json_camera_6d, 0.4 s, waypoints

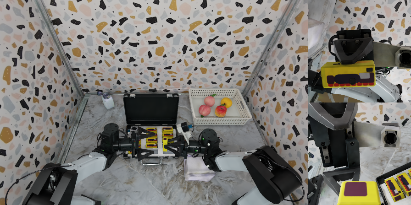R 59 190 769, -99 -5 12, 13 -38 91, 24. L -11 181 756, 99 -1 16, 6 -90 -42, 94. Camera 873, 0 -67 -74
{"right": {"position": [0.059, 0.190, 0.769], "rotation": [-0.005, -0.923, -0.384, 0.131, -0.382, 0.915], "gripper": 0.024}, "left": {"position": [-0.011, 0.181, 0.756], "rotation": [-0.152, -0.427, 0.891, 0.064, -0.904, -0.422], "gripper": 0.094}}

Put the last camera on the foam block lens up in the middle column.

{"right": {"position": [0.055, 0.177, 0.754], "rotation": [0.028, -0.888, -0.460, 0.089, -0.456, 0.886], "gripper": 0.014}, "left": {"position": [-0.009, 0.177, 0.745], "rotation": [-0.123, -0.454, 0.882, 0.043, -0.891, -0.453], "gripper": 0.094}}
